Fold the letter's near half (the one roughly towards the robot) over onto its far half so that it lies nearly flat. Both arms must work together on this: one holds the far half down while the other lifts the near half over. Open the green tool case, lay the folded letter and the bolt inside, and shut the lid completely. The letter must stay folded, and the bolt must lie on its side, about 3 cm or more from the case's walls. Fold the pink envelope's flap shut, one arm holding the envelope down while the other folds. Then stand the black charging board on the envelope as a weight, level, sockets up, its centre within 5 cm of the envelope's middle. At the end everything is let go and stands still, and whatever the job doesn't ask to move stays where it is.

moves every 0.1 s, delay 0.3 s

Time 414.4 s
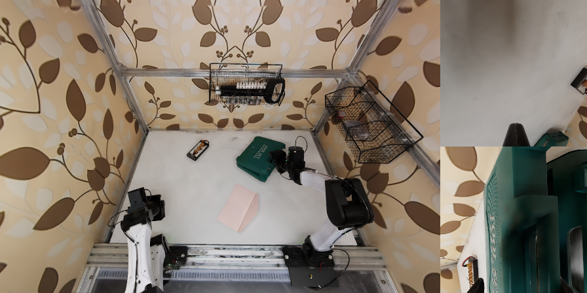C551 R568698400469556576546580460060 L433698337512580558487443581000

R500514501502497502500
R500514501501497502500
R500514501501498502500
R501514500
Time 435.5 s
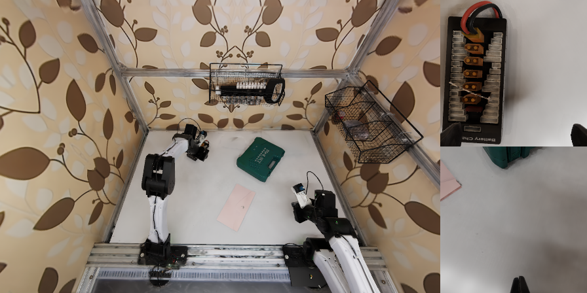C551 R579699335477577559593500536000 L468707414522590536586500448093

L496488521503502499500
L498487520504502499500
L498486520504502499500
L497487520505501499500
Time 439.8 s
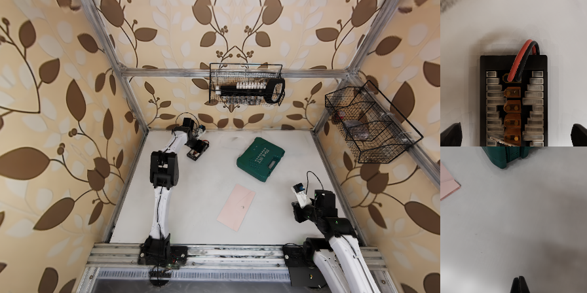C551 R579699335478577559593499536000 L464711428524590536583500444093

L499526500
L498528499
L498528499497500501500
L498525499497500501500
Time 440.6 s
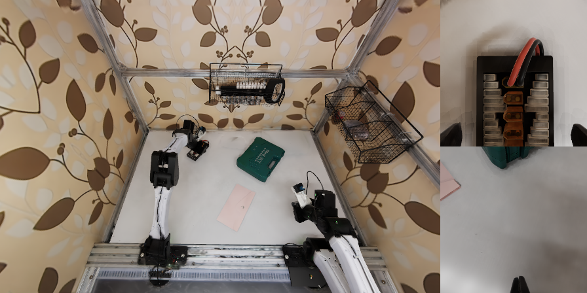C551 R579699335478577559593499536000 L464714429525589538583501444093

L498518499
L498510500
L499502501
L499502500
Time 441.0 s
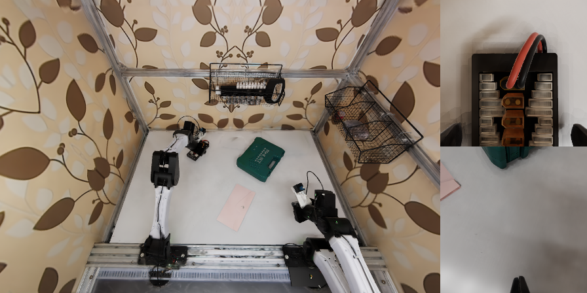C551 R579699335478577559593499536000 L464718428524590536583500444093

hold
L499502499
hold
hold
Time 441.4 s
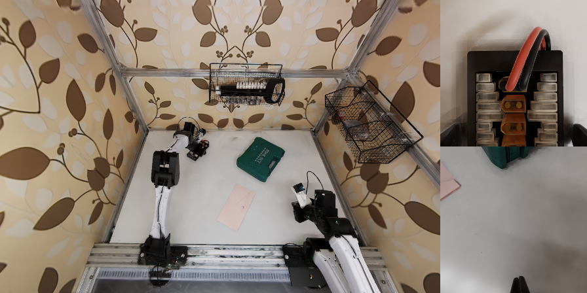C551 R579699335478577559593499536000 L464719429524590536583500444093

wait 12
L500501498499500500460
L500501498499500500460
L500501498499500500460
L501498497499500500460
L501498497499500500460
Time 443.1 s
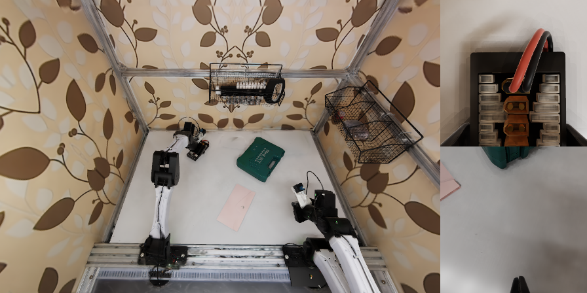C551 R579699335478577559593499536000 L463719429524590537583501444071

L501498497499500500460
L501498497
L501498497
L501492497
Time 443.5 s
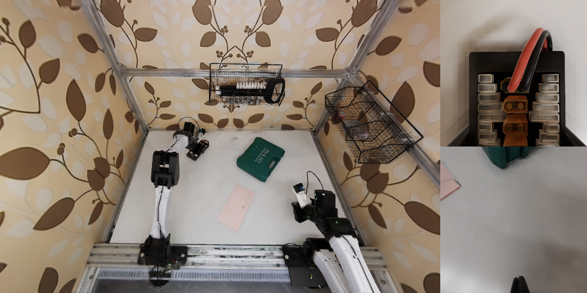C551 R579699335478577559593499536000 L463719429524590537583501444067

L501487497
L501473497
L501460498
L501455500
L502453505503500499490
L503460509505500499490
L503467509506500499490
L503473510507501499490
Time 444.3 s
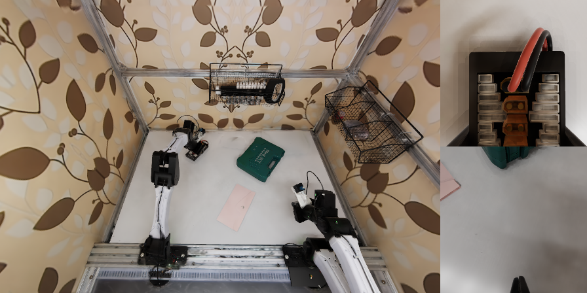C551 R579699335478577559593499536000 L463716426523592531583498445067

L503475511507501498490
L504474512508501498490
L504474513508500498490
L504475513508500498490
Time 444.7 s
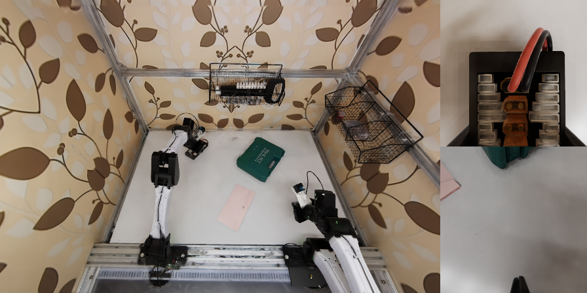C551 R579699335478577559593499536000 L463713425522593529583497445067

L503477511507500498490
L503482508506501499490
L503486505504501499490
L503487504504500499490
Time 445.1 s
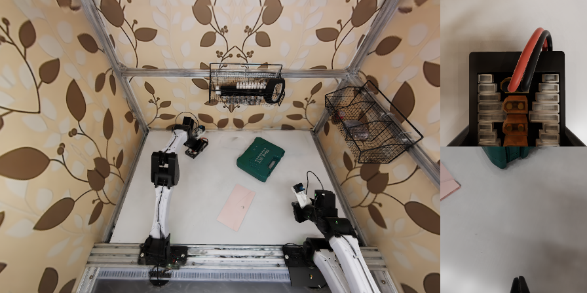C551 R579699335478577559593499536000 L463711427522592531583499445067

L503488504503500499490
L502491503
L501496501
hold
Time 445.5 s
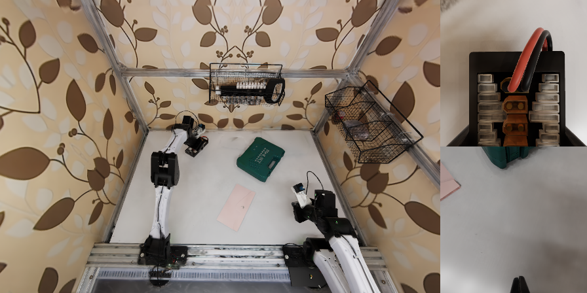C551 R579699335478577559593499536000 L463708428523591534583500445067

L501503498
L500503498
L500503499
L500503499
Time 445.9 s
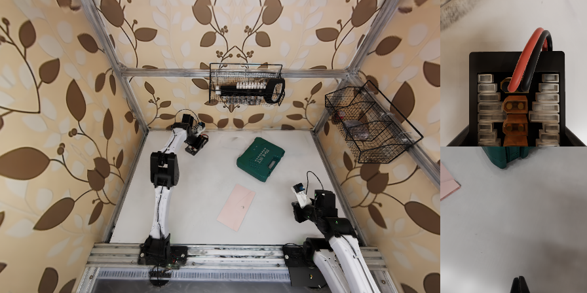C551 R579699335478577559593499536000 L463706429523590536583500445067

L500503499
L500503499
L500503499
L500503499
L500503499
L499503499
L504503492
L508503486
L515503474
L522498468
L524493471504499500490
L525491474506499500490
L522493476507497500490
L520498472505497501490
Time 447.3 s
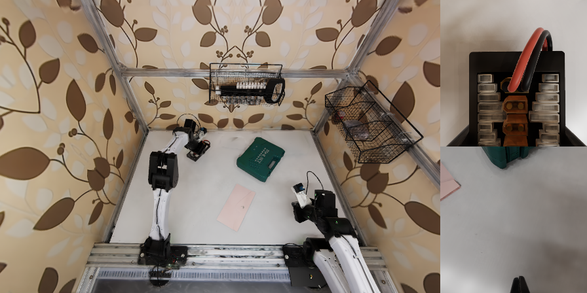C551 R579699335478577559593499536000 L467709418524592530583497444067

L520500470504497502490
L521499470504497501490
L521499470505496501490
L520499469504496501490
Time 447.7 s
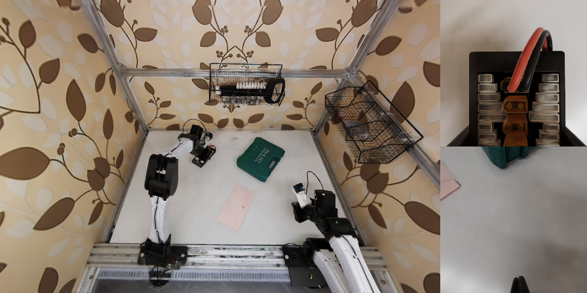C551 R579699335478577559593499536000 L476707407525592532583497444067

L520500470504496501490
L520500470504496501490
L520502468504495502490
L519502467503495502490
